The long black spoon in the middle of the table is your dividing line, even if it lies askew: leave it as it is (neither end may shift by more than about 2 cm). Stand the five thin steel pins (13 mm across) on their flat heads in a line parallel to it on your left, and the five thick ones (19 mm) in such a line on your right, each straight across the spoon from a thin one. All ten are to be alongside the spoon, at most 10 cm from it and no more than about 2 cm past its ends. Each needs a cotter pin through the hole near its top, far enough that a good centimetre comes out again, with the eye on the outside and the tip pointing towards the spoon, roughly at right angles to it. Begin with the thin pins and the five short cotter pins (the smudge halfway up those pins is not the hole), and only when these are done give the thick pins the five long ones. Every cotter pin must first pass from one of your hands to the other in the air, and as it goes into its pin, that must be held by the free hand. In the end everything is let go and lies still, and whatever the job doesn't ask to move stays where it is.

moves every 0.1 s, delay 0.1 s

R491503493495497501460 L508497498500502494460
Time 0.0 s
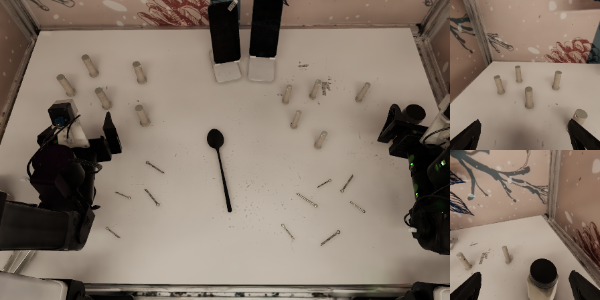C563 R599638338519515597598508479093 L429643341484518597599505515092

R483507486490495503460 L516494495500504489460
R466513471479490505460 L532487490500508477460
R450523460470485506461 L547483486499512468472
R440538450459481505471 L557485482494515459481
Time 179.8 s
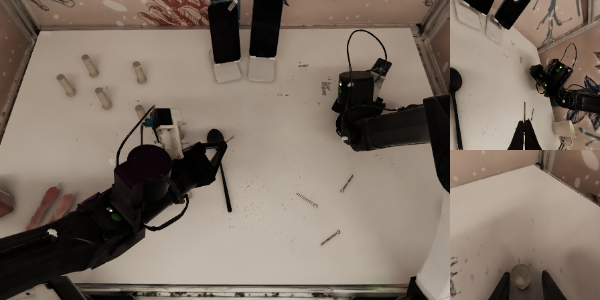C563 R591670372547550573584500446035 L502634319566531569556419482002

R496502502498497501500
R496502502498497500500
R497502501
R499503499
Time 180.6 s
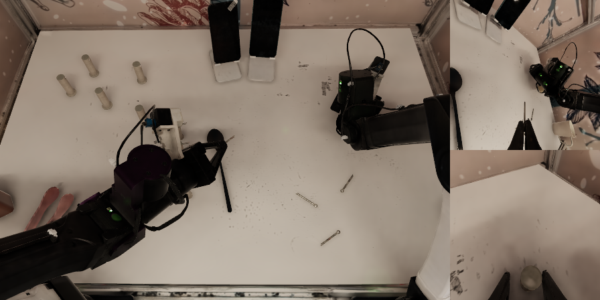C563 R590670373544551574586500449035 L502634319566531569556419482002

hold
hold
hold
R500500500501500500465
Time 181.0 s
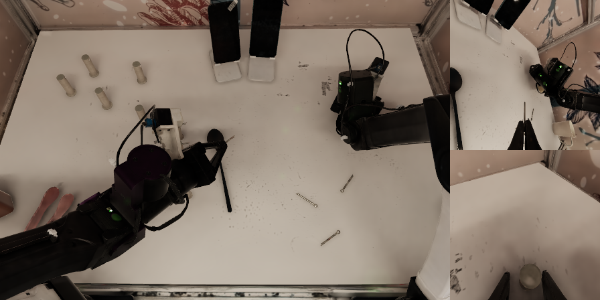C563 R590670372544552573586499449035 L502634319566531569556419482002

R500500500501500500465
R500500500501500500487
R500500500500500500488
R500500500500500500488
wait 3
R500489499
R500477499
R481469487500497501490
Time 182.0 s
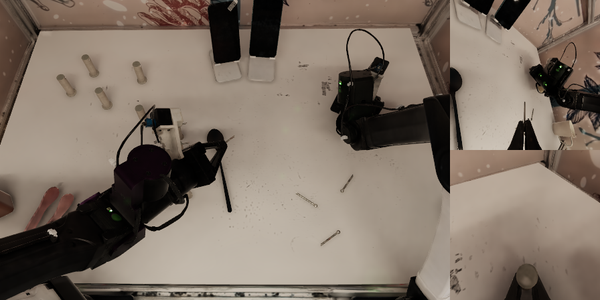C563 R590670372545552573586499448013 L502634319566531569556419482002

R463462476501494501490
R443466464502490501490
R429477457503487501490
R439489460502490501490
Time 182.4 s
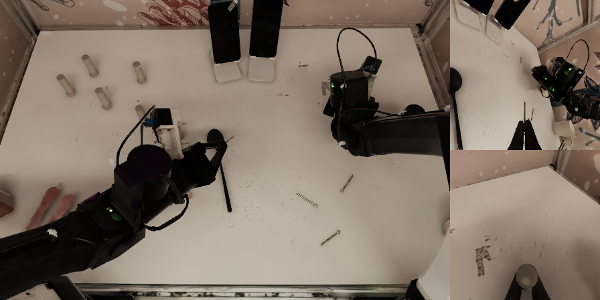C563 R578663365537553576590498457013 L502634319566531569556419482002

R455494466501494501490
R474494478503498501490
R486493485504500501490
R495499491505502501490
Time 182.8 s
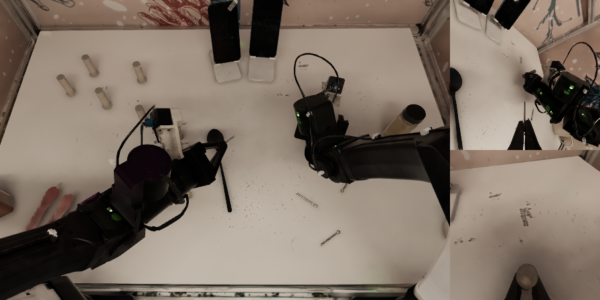C563 R561666355527555579595497469013 L502634319566531569556419482002

R498502497506503502490
R497503500506503503490
R498507501505503502490
R500506500504503502490
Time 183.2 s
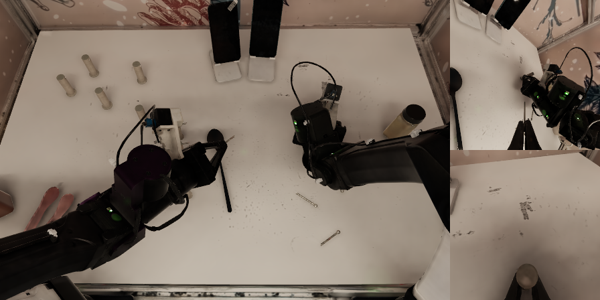C563 R560669353527554579595497469013 L502634319566531569556419482002

R499504500504502502490
R499501499504502501490
R500500498502502501490
R500500497
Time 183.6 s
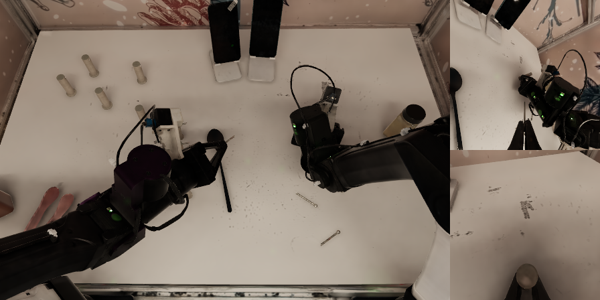C563 R560670354527552581595499468013 L502634319566531569556419482002

R500501496
R500501496
R500501496
R501501497
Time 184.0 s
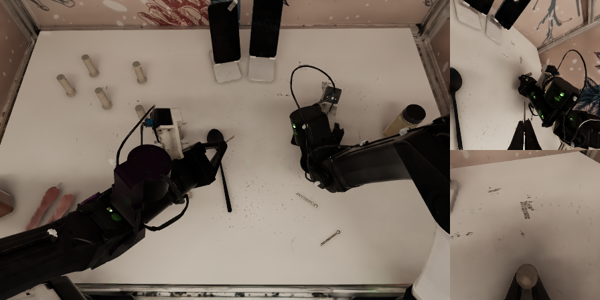C563 R560670354527552581595500468013 L502634319566531569556419482002

R501501497
R501500498
hold
hold
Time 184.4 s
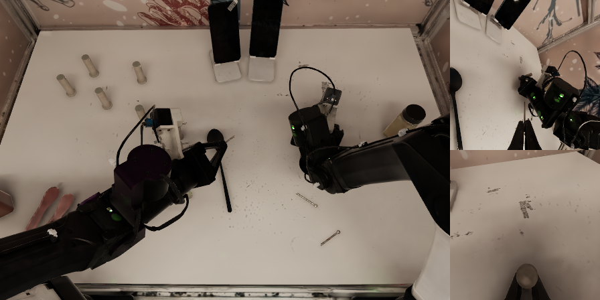C563 R560670354528552581594500467013 L502634319566531569556419482002

hold
R500500499500500499523
R500500499500500499523
R501500499500500500518
hold
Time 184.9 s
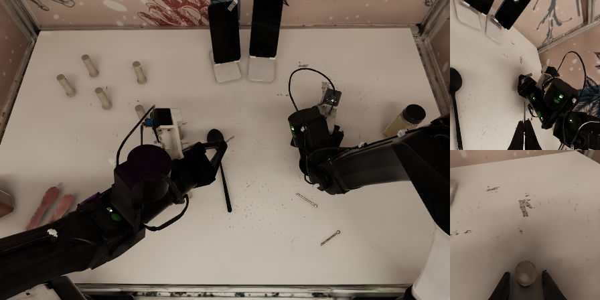C563 R560671353529552581594500467034 L502634319566531569556419482002

R500499501
R500498502
R500498502
R500498502
R502498494499502499500
R504498487497503498500
R493491482497497498500
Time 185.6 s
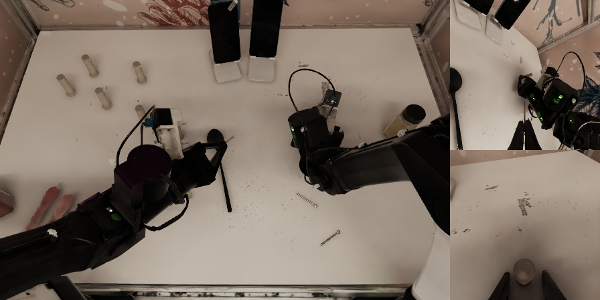C563 R560671352529552580594499466035 L502634319566531569556419482002

R481482480497491500500
R481470483500483502500
R486465485501478504500
R501479487496467501500
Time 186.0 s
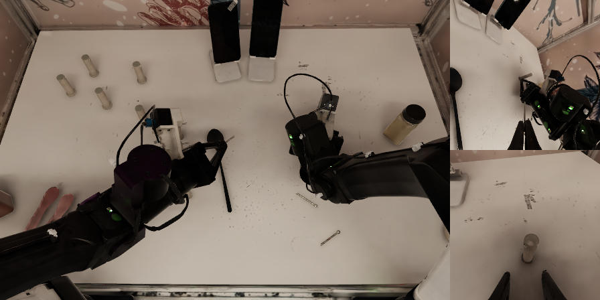C563 R557666346523554581597498474035 L502634319566531569556419482002

R508492492493458499500
R512503495493450498500
R505506494494444499500
R496502494500441502500
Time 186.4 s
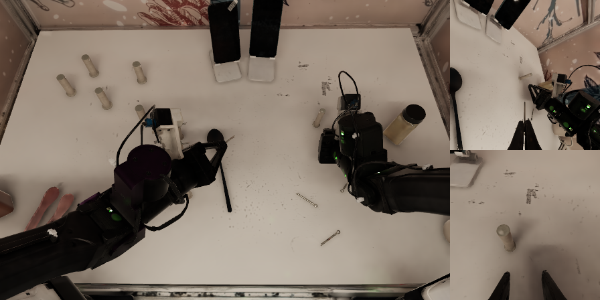C563 R567666342500563578600497503035 L502634319566531569556419482002

R491495495505440505500
R488493494508445506500
R486493494510450507500
R485492495511457507500
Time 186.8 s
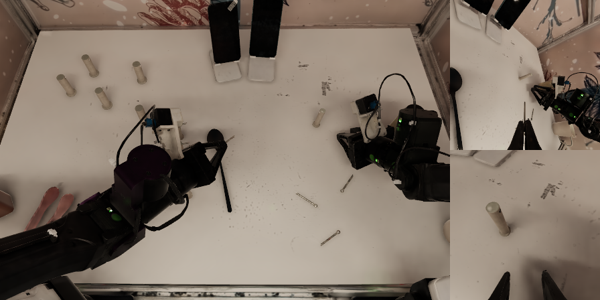C563 R574668342466563570590500544035 L502634319566531569556419482002

R486491495511464507500
R489491495509471506500
R492492496508477506500
R493493497506483505500
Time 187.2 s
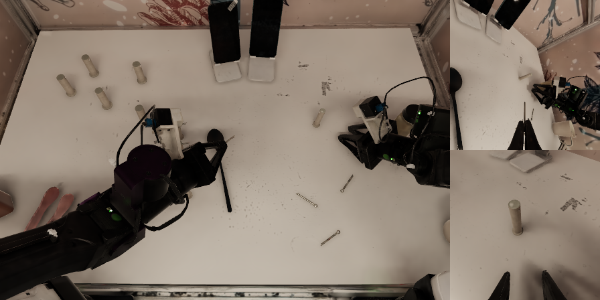C563 R573667343445557561574499567035 L502634319566531569556419482002

R491494496504487505500
R490495495502491504500
R492494497502493504500
R493494498501494504500
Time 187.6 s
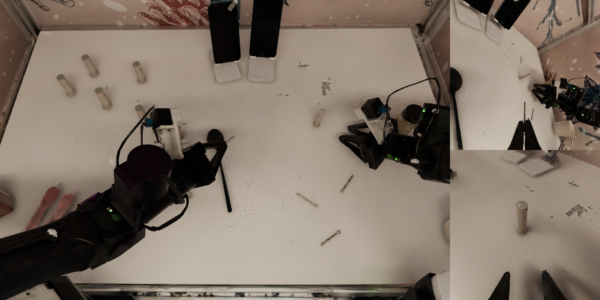C563 R573667342440554558568498573035 L502634319566531569556419482002

R493494498501494504500
R494495499501495504500
R496497499501497503500
R498500498
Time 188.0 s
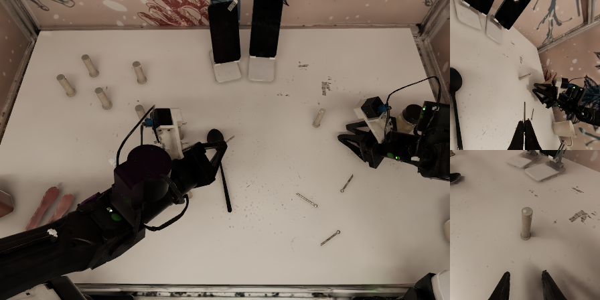C563 R571666342436552556565498576035 L502634319566531569556419482002

hold
hold
hold
hold
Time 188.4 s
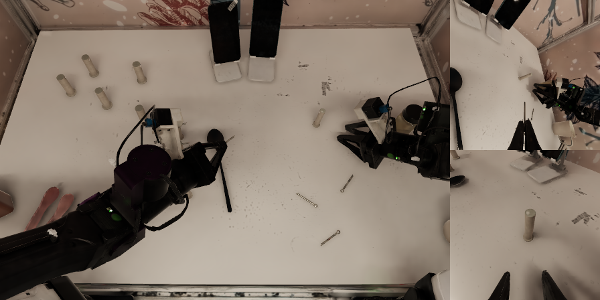C563 R571666342434551556564499577035 L502634319566531569556419482002

R500500509501504500500 L503494495500503500499
R499499519502507499500 L506488491500505500499
R491503522501505499500 L507484488501506500499
R485506523500504499500 L509481488501507500499
R482505522 L508485492501505500499
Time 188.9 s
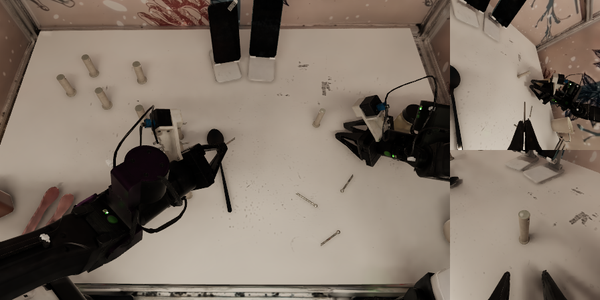C563 R570667344435551557566500575035 L502632316568531567556419481002

R485504520501503499500 L506489497500504500499
R489501519501503499500 L505491499
R491499519502503499500 L505491500
R490499518502503499500 L504489501
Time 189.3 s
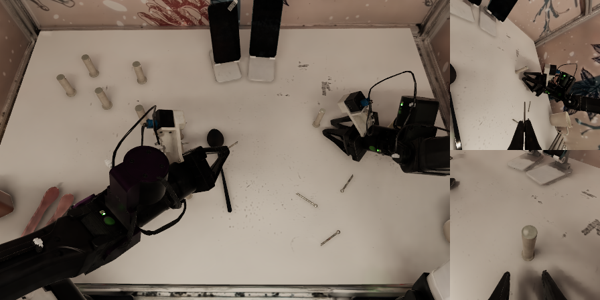C563 R564669348434551555565501576035 L503632315570532564556419480002

R489499516502502498500 L504488502
R490500514501502498500 L503489501
R493499512501502498500 L502493501
R496498511501503498500 L501498500
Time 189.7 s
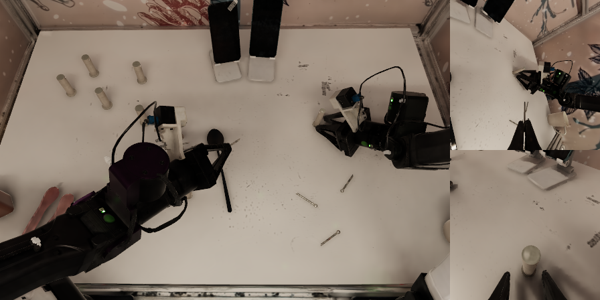C563 R561670351434551555564501577035 L504629315571531564555419479002

R497499509501503499500
R498499508501503499500
R498499507501503499500
R499498507501503498500
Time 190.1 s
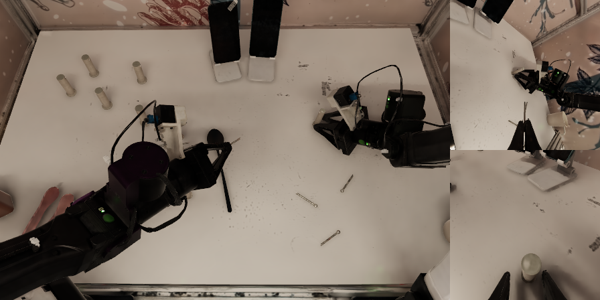C563 R560670352434551555564501577035 L504629315571531564555419478002

R499498507502502498500
R500498507502502498500
R500498507502502498500
R500498506
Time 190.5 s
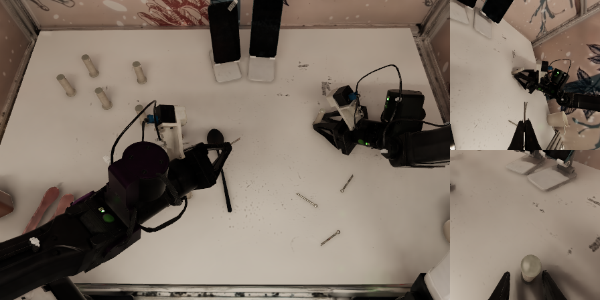C563 R560670352434551555565500576035 L504629315571531564555419478002

R500499504
R500500502
R501500501
hold
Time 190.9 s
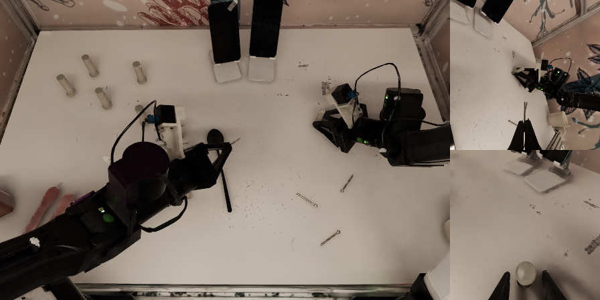C563 R560670354436551557566499576035 L504629315571531564555419478002

hold
hold
R500500500500500501465
R500500500499500501465
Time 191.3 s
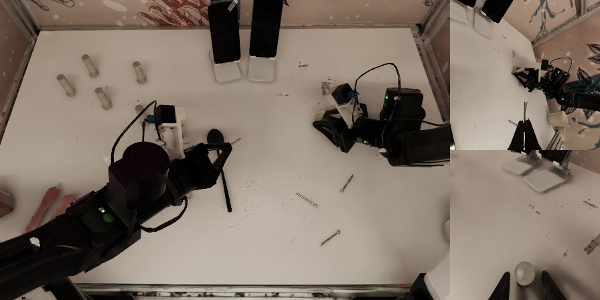C563 R560670354436551557566499575014 L504629315571531564555419478002

R500500500500500501487
R500500499500500500488
R500500499500500500488
R500500499500500500488
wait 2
R500488499
R500476499
R487456490499496500490
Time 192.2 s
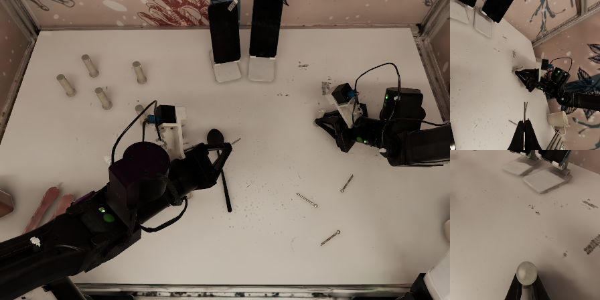C563 R560670354436552557566499575013 L504629315571531564555419478002

R474438482501492500490
R451437469502484500490 L500500499
R436450456501479500490 L501500498
R430467446497476500490 L501500498
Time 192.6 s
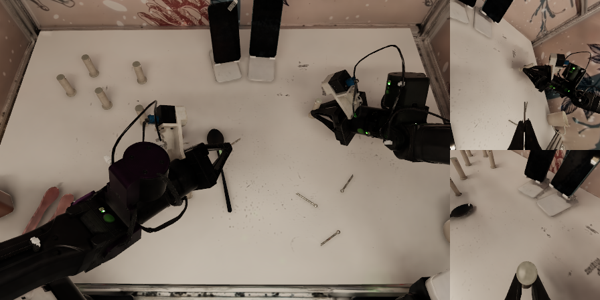C563 R550653349431550552559497581013 L504629315571531564555419478002

R430475442495475499490 L501499498
R441477449497478499490 L500500499
R449474457499482500490 L500499499
R462478466501488501490
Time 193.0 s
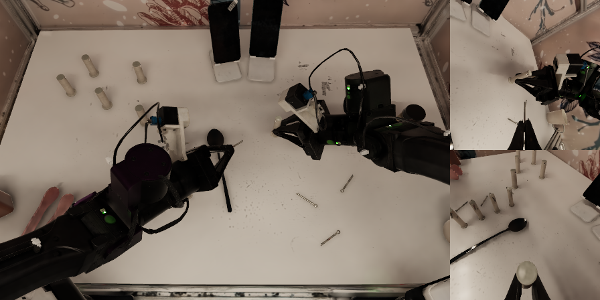C563 R527647333421552531537500593013 L505629314572531563554419478002

R470482471501493501490
R477486477501497501490 L498499501
R483491481 L498499501
R492494488
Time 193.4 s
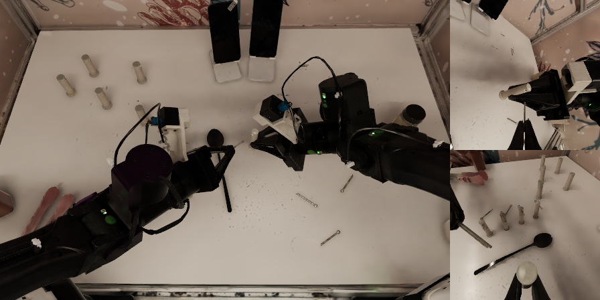C563 R516643324417552522526500597013 L506629314572531563554419477002

R498494495501503500490
R501492501502503501490
R501491501503502501490
R501491500503501501490
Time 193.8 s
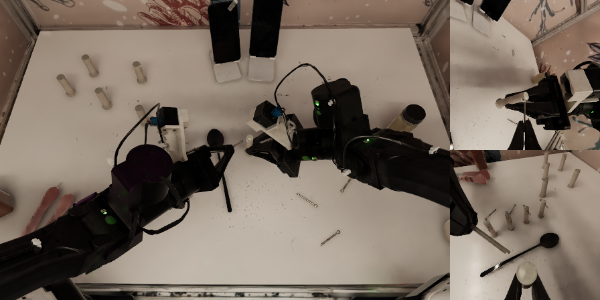C563 R514644322418553522527502596013 L505629314571531563555419478002

R501491500504501501490
R500492499503500501490
R500495499
hold
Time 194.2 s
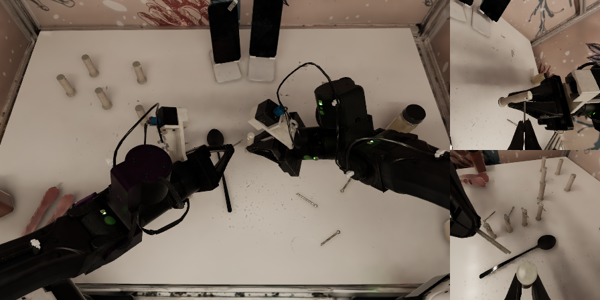C563 R514641322418551525528499596013 L505629314571530564554419478002

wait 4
L503501500
L505501501
L505501502
L505501504
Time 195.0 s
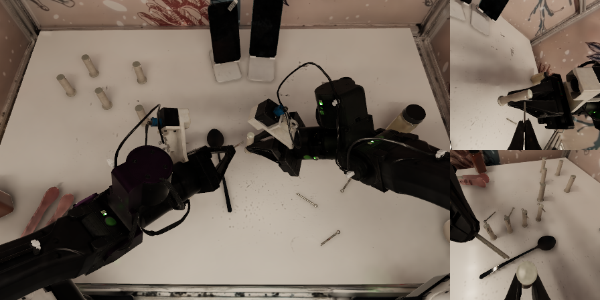C563 R514641322418551524528499596013 L506629313571531563554419478002

L504500505
L504498505
L504496505
L504496505
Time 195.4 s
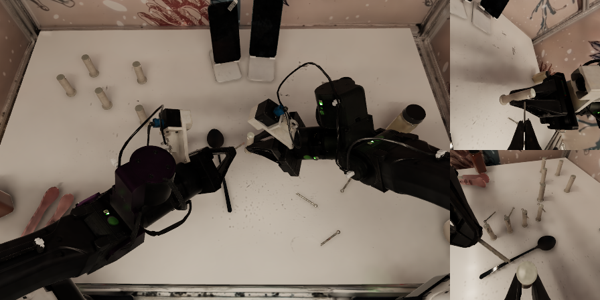C563 R514641322418551524528499596013 L506630313571532563555419479002

L504496505
L504497505
L504496504
L503496503
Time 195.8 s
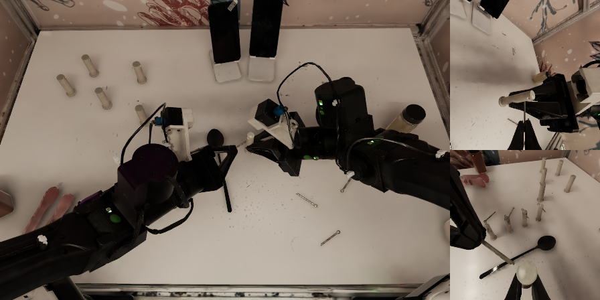C563 R514641322418551524528499596013 L507630314571532563555419479002

L502496502
L501497501
L501498501
hold
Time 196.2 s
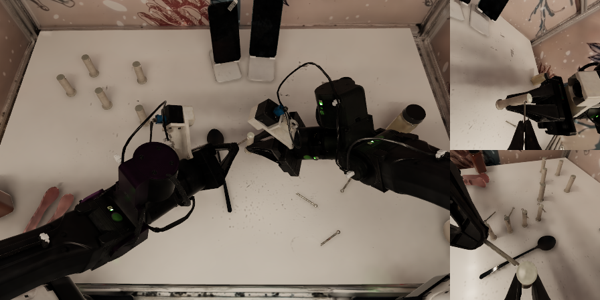C563 R514641322418551524528499596013 L507629315571531563555419478002

hold
L501500500
hold
L501500501
L501500501
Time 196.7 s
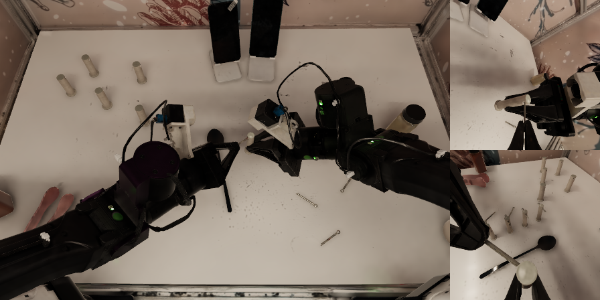C563 R514641322418552524528499596013 L508629315571531563554419478002

L502500502
hold
hold
hold
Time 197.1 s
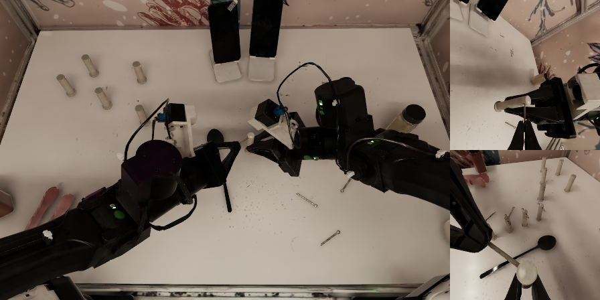C563 R514641322418552524528499596013 L508629315571531563555419478002

hold
L500501500503500497499
L500503501506500494499
L500504501509500490499
L500504500512501487499
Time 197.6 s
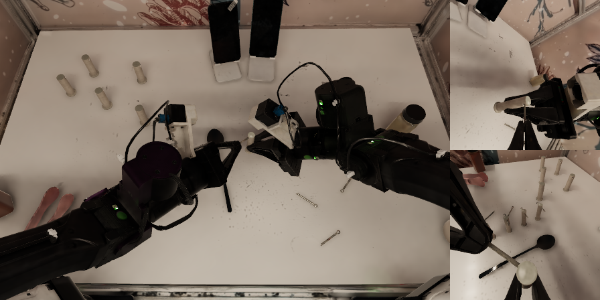C563 R515642322418552525529499596013 L509629316572528564553418476002

R498498499 L500503501512501486499
R497497499 L500501501513502486499
R496496499501498503490 L500500501512502487499
R496496498501498503490 L500499501511502489499
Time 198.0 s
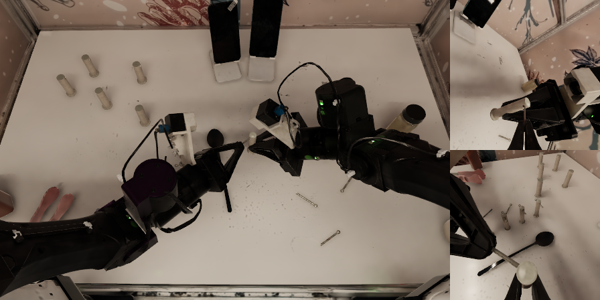C563 R515642322419553526530500595013 L510631317574511566542415467002

R496496498501498502490 L500498501508501492499
R499498501 L499499501505501495499
R502500504 L500500502503500497499
R503501504 L501501503
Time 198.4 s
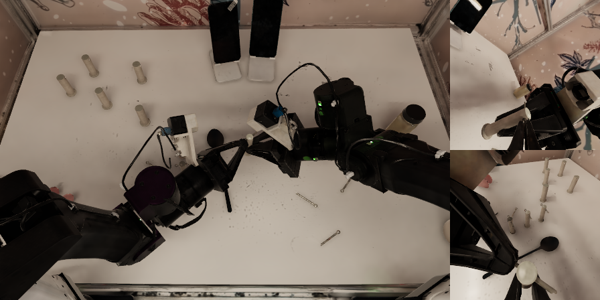C563 R514641321417551523527500596013 L512631318575499566534415460002

R503502504 L503502503
R503502504 L502502502
R503503502 L501503502
R502503501 L500503501
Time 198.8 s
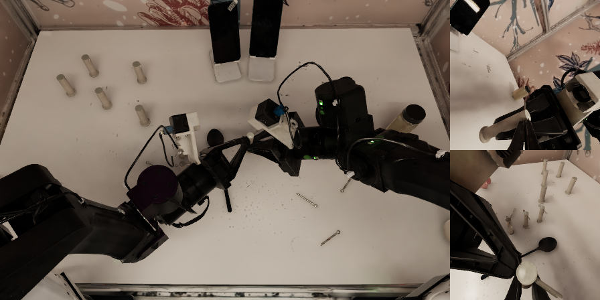C563 R514641321417550524527500596013 L513631319575498566533415459002

R501503501 L499503501
R501502500 L499502500
R501502500 L499503500
R501502500 L499503499
R501502500 L499502499
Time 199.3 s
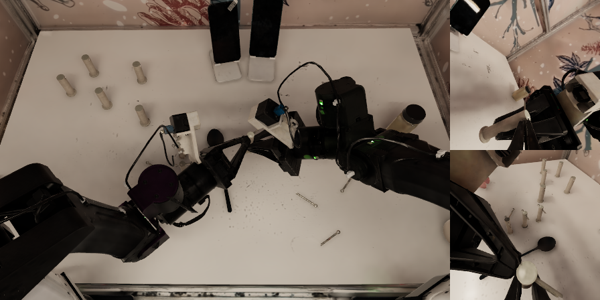C563 R514641322417551524528499596013 L513631320575497566533415459002

L499502499
R501502500 L499502499
L499502499
L499502499
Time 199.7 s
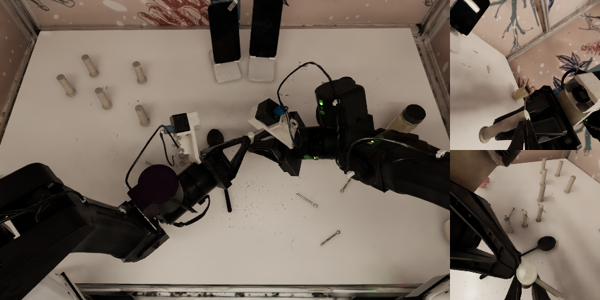C563 R514641322418551524528499596013 L513631320575497566533415459002

L499502499
L499502499
L499502499
L499502499499500501524
L499502500500500501524
L499502500500500501517
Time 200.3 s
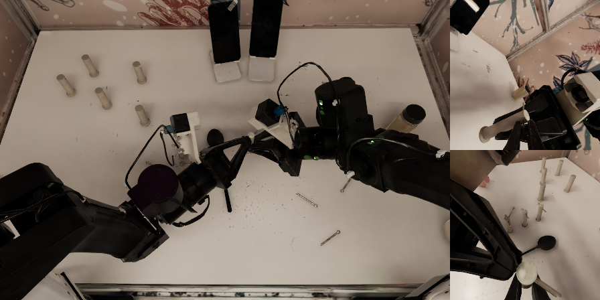C563 R514641322418552524528500596013 L513631319575498566533415459016

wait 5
L498501498
L496501496
L488500491
L482497486
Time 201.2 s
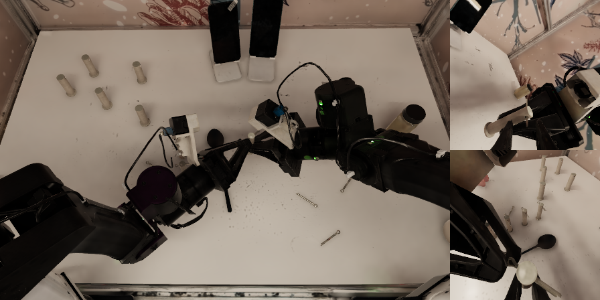C563 R515642322418552524529500596013 L512633318576501566535415460024

R497500498499501502490 L468490493498495502500
R495501496498502504490 L458485502496490504500
R489505491496504504490 L443483514491483508500
R485509485494506504490 L434495520484479513500
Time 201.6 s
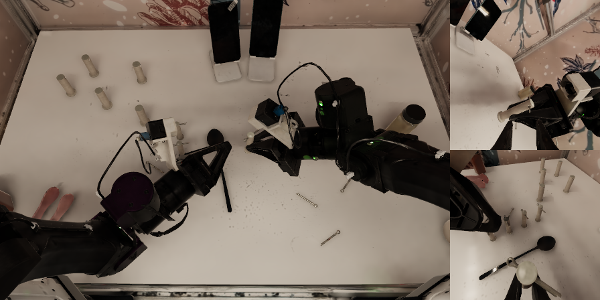C563 R514642321417551525529500596013 L501628317571501570538415463024

R478512481493510504490 L437513521478479516500
R475513480494515504490 L444523520475480516500
R471514479496519503490 L461526514477485514500
R470513481498523503490 L470523508481489511500
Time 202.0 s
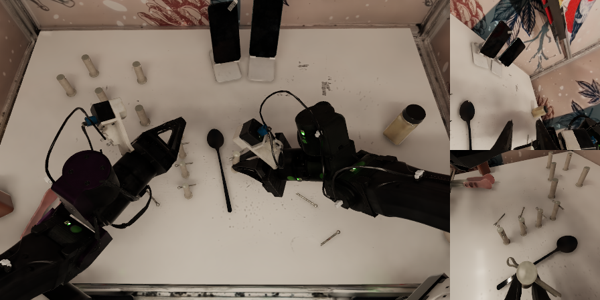C563 R506647312418552525533507594013 L481623324553515583552416482024

R470512485500525503490 L483515503487493507500
R473513489500528504490 L491507502493496503500
R476512492501528504490 L497498501497498501500
R478511493502529506490 L499492503
